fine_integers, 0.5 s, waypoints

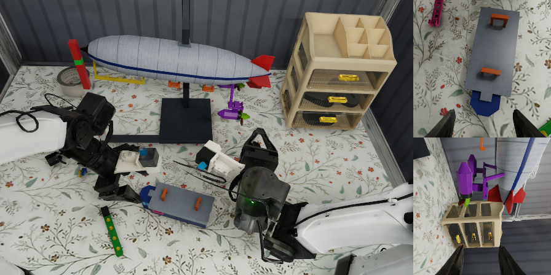R 277 -144 193, 98 -20 -3, 1 -8 100, 38. L 241 108 74, -6 -60 -80, -99 14 -2, 66. Camera -122 2 696, 63 -6 -78, -4 -100 5
27715,-14372,19326,13733,10319,11070,3756,24067,10848,7358,17027,-19684,5989,6589

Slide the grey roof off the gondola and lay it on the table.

26612,-16189,17988,13591,10937,10625,3728,24967,11274,6305,16271,-21086,4849,6625
